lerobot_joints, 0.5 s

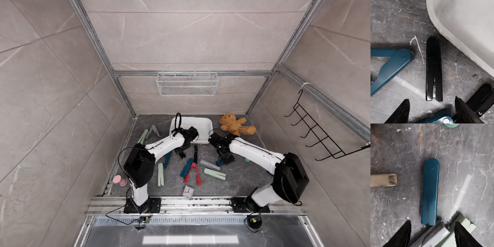R joints 36 94 65 -68 19 106, 242 -203 101, 10 -32 -94, -94 -34 2, 55. L joints -41 109 84 -61 -19 -74, 317 99 103, 27 20 -94, 56 -83 -1, 56. Camera -47 65 801, 64 0 -76, -1 -100 0
{"right_j1.pos": 35.8, "right_j2.pos": 93.5, "right_j3.pos": 65.4, "right_j4.pos": -67.8, "right_j5.pos": 19.4, "right_j6.pos": 105.9, "right_grip.pos": 61, "left_j1.pos": -40.8, "left_j2.pos": 108.8, "left_j3.pos": 84.2, "left_j4.pos": -60.9, "left_j5.pos": -19.4, "left_j6.pos": -73.8, "left_grip.pos": 61}

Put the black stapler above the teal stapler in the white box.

{"right_j1.pos": 35.8, "right_j2.pos": 93.5, "right_j3.pos": 65.4, "right_j4.pos": -67.8, "right_j5.pos": 19.7, "right_j6.pos": 105.9, "right_grip.pos": 60, "left_j1.pos": -37.3, "left_j2.pos": 115.6, "left_j3.pos": 76.5, "left_j4.pos": -45.4, "left_j5.pos": -19.1, "left_j6.pos": -70.7, "left_grip.pos": 65}
